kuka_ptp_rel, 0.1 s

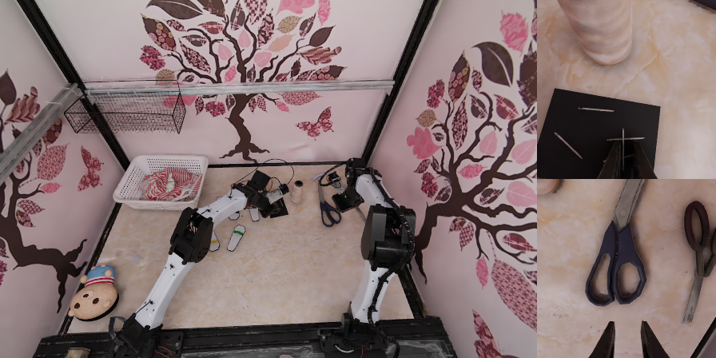R joints -8 112 89 -56 -4 -29, 413 -352 94, 22 5 -98, 36 -93 3, 25. L joints -36 150 128 -36 21 27, 468 -103 18, 19 -56 -80, -93 -35 2, 14. Camera -128 -49 894, 66 -3 -75, -4 -100 0

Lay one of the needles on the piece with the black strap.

R: PTP_REL {A1 0.48, A2 -3.12, A3 -3.31, A4 2.51, A5 -0.12, A6 2.63}
R: GRIP(26.2)
L: PTP_REL {A1 -0.02, A2 -0.04, A3 -0.06, A4 0.04, A5 0.01, A6 -0.02}
L: GRIP(13.8)
